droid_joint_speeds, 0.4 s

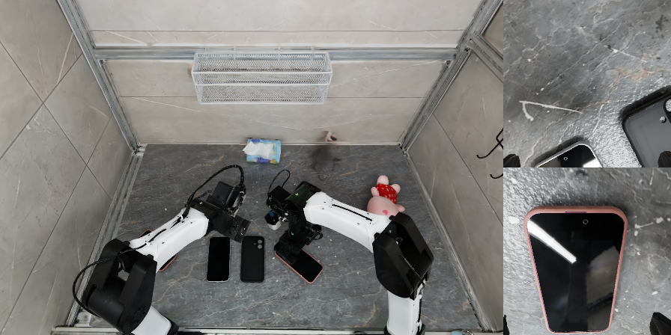R joints 44 113 88 -70 1 -4, 253 -66 67, -7 -7 -99, 74 -68 0, 91. L joints -28 90 59 -34 0 0, 323 141 84, 36 -18 -91, -46 -89 0, 90. Camera -108 68 899, 63 1 -77, 1 -100 0

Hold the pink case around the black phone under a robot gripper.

[0.02, 0.06, -0.11, 0.16, 0.00, 0.03, 0.00, 0.00, 0.00, 0.00, -0.01, 0.01, 0.01, 0.00]
